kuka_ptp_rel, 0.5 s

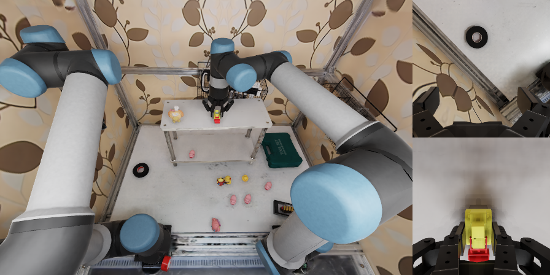R joints -157 -84 80 -87 -90 23, 439 30 374, 0 1 -100, 1 -100 -1, 27. L joints -173 -108 93 -74 -90 50, 322 483 439, -1 0 -100, -68 -73 1, 85. Camera -132 81 880, 65 -1 -76, 0 -100 1

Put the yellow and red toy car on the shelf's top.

R: PTP_REL {A1 0.00, A2 0.02, A3 0.43, A4 -0.44, A5 0.00, A6 0.00}
R: GRIP(0.0)
